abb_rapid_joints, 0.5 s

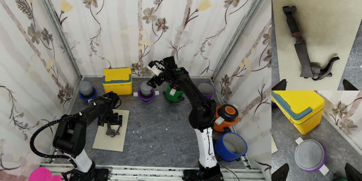R joints 19 131 130 -47 -21 -26, 543 -53 212, 47 54 -70, 78 -62 4, 98. L joints -19 97 65 -59 1 -22, 277 210 77, 0 -1 -100, 4 -100 1, 99. Camera -133 39 920, 63 2 -77, 2 -100 -1
T_ROB_R: MoveAbsJ [18.5,131.4,130.2,-47.2,-21.1,-25.9], vmax, fine, tool0;
T_ROB_R: g_MoveTo 98.0;
T_ROB_L: MoveAbsJ [-18.6,96.6,65.5,-58.6,1.3,-22.0], vmax, fine, tool0;
T_ROB_L: g_MoveTo 99.2;

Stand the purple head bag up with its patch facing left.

T_ROB_R: MoveAbsJ [18.5,134.7,128.3,-44.2,-28.8,-30.6], vmax, fine, tool0;
T_ROB_R: g_MoveTo 99.1;
